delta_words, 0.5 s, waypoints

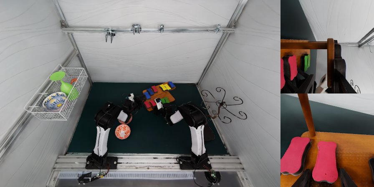R 133 850 595, -47 38 80, 86 -1 51, 47. L 31 742 597, 70 1 72, 3 -100 -1, 40. Camera 875, 0 75 66, 100 0 0

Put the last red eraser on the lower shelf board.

R right 8 up 10 near 11 tipaway 1 open 1 L right 0
